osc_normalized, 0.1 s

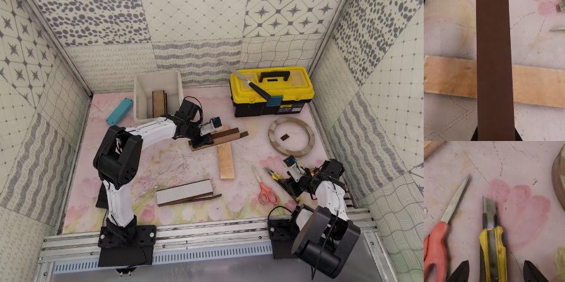R 189 -300 52, 55 41 -73, 61 -79 1, 52. L 356 -6 86, 13 -64 -76, -98 -18 -1, 22. Camera -158 9 920, 52 -2 -85, -4 -100 0

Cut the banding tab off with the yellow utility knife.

[0.004, 0.004, -0.015, 0.000, 0.000, 0.000, -0.11, 0.000, 0.000, 0.000, 0.000, 0.000, 0.000, 1.00]
